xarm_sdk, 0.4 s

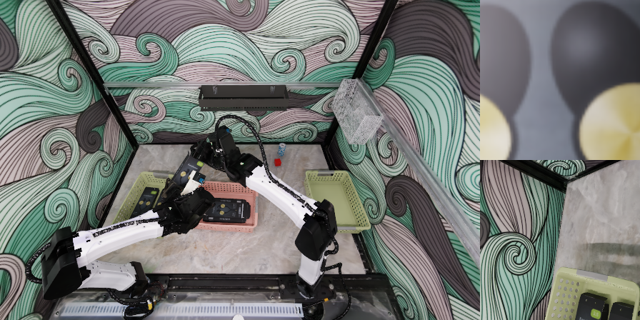R 376 85 333, 63 66 -41, 14 -61 -78, 65. L 293 174 247, 88 44 -19, 14 -61 -78, 70. Camera -133 -66 883, 65 1 -76, 0 -100 -1
right.set_servo_cartesian([376.5, 84.6, 332.8, -117.8, -28.6, -29.4])
right.set_gripper_position(592)
left.set_servo_cartesian([292.9, 174.5, 246.5, -103.6, -36.3, -55.0])
left.set_gripper_position(636)

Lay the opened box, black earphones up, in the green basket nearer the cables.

right.set_servo_cartesian([377.0, 83.5, 334.0, -117.8, -28.9, -29.6])
right.set_gripper_position(533)
left.set_servo_cartesian([293.7, 173.3, 247.2, -103.6, -36.6, -54.9])
left.set_gripper_position(600)
